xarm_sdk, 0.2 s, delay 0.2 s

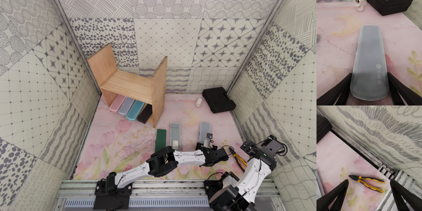R 152 -485 152, 41 -50 -76, -77 -64 0, 92. L 244 -256 29, 77 -20 -61, -23 -97 4, 75. Camera -122 63 898, 63 -1 -78, 0 -100 1
right.set_servo_cartesian([151.7, -484.7, 151.8, 179.8, -40.5, -50.0])
right.set_gripper_position(850)
left.set_servo_cartesian([244.2, -256.2, 28.9, 176.3, -52.4, -10.1])
left.set_gripper_position(694)

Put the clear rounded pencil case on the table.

right.set_servo_cartesian([151.7, -484.7, 151.8, 179.8, -40.4, -50.0])
left.set_servo_cartesian([251.5, -252.4, 26.7, 179.7, -53.6, -12.0])
left.set_gripper_position(539)
